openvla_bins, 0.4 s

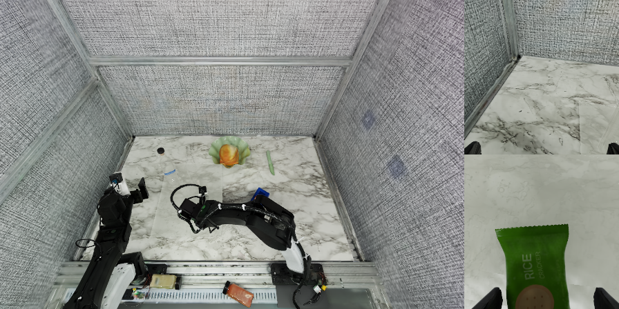R -110 260 900, -5 13 99, 98 -17 7, 69. L -414 116 802, -20 -60 78, 98 -16 13, 93. Camera 885, 0 -64 -77

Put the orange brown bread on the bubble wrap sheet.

146 61 147 142 146 151 255 128 128 128 128 128 128 254
